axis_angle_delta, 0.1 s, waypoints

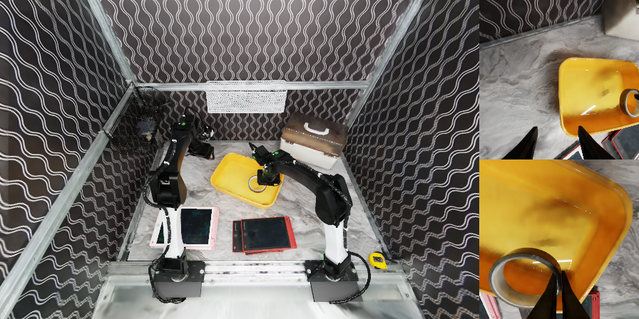R 363 -67 103, 20 1 -98, -5 -100 -2, 8. L 474 220 180, 21 -32 -92, -44 -88 20, 60. Camera -133 59 897, 63 0 -77, 0 -100 -1

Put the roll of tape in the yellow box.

right position: 1.3 1.6 -6.3; rotation: -0.24 0.79 -0.56 2.6; gripper: 0.0
left position: 0.0 0.0 0.0; rotation: -0.43 -0.54 0.72 0.3; gripper: 6.0
